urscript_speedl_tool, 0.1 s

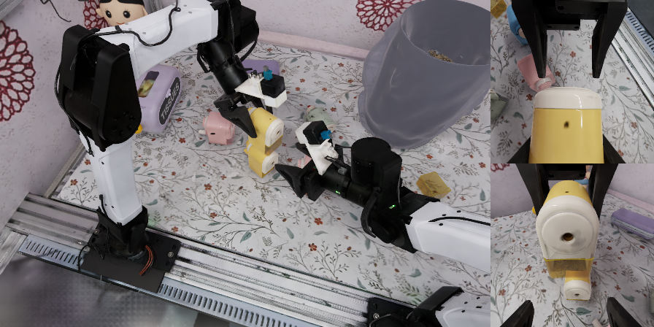R 86 544 350, -69 34 64, 68 0 74, 67. L 20 508 410, 48 75 -46, -67 -2 -74, 47. Camera 695, -2 85 53, 100 2 0

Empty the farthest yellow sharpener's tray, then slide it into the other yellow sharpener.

speedl(in_tool([0.000, 0.000, 0.000, 0.00, 0.00, 0.00]), a=5) # right
rq_move(65) # right
speedl(in_tool([0.000, 0.000, 0.000, 0.00, 0.00, 0.00]), a=5) # left
rq_move(171) # left
